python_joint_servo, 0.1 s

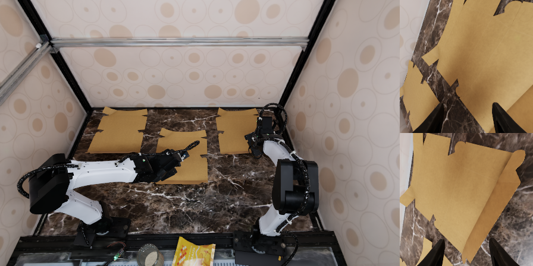R joints 3 93 60 -22 -1 63, 410 -286 104, 56 4 -82, -71 -49 -51, 56. L joints -55 82 46 -24 -33 12, 264 93 111, 69 -3 -72, -61 -55 -57, 59. Camera -177 -82 887, 62 5 -78, 10 -100 1
right.servo_j([0.047, 1.629, 1.039, -0.376, -0.012, 1.095])
right.gripper.move(0.056)
left.servo_j([-0.956, 1.424, 0.805, -0.419, -0.583, 0.210])
left.gripper.move(0.059)

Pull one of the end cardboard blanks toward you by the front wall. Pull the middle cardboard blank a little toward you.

right.servo_j([0.035, 1.721, 1.203, -0.679, -0.053, 1.452])
left.servo_j([-1.093, 1.636, 1.083, -0.860, -0.415, 0.336])
left.gripper.move(0.057)
